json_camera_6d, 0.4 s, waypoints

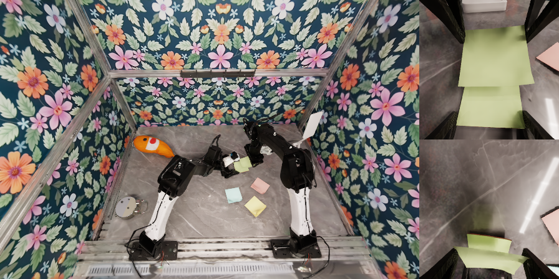R 234 115 982, 1 64 76, 22 75 -63, 74. L 147 159 1011, 86 17 48, 21 74 -64, 74. Camera 893, -1 -64 -77
{"right": {"position": [0.234, 0.115, 0.982], "rotation": [0.976, -0.172, 0.135, 0.218, 0.745, -0.630], "gripper": 0.074}, "left": {"position": [0.147, 0.159, 1.011], "rotation": [0.463, -0.650, -0.602, 0.214, 0.741, -0.636], "gripper": 0.074}}

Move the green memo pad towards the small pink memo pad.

{"right": {"position": [0.234, 0.115, 0.982], "rotation": [0.979, -0.158, 0.127, 0.203, 0.750, -0.630], "gripper": 0.071}, "left": {"position": [0.147, 0.146, 0.992], "rotation": [0.449, -0.645, -0.618, 0.202, 0.747, -0.633], "gripper": 0.071}}
